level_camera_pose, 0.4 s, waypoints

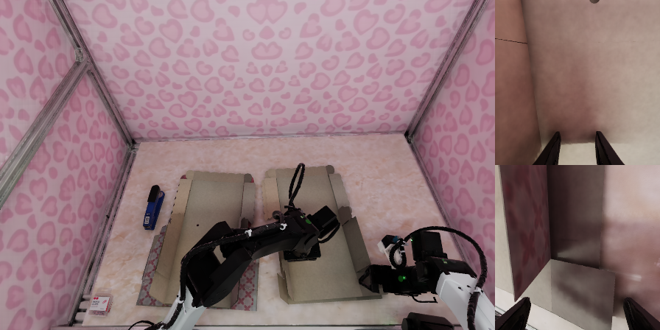R 317 864 264, -40 89 23, 92 40 3, 86. L 115 877 357, 7 98 18, 100 -8 4, 32. Camera 897, -4 78 63, 100 5 0
R579716316460589523592540503086 L529719339507598518600492504032

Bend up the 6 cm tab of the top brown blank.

R575716316460589522592540503087 L529721340506598519600493505032
